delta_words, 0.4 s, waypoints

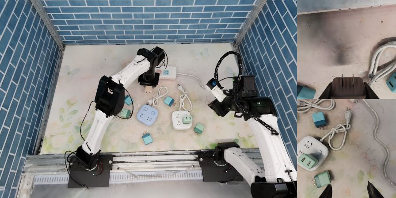R 302 710 356, -23 85 48, 76 -16 63, 48. L 14 835 515, 4 100 3, 99 -4 -17, 40. Camera 901, 1 89 46, 100 -1 0

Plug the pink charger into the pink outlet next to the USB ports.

R left 36 down 5 near 15 tipaway 8 ccw 21 tipright 4 close 1 L right 30 up 38 near 47 tipnear 8 ccw 1 tipright 8 close 40
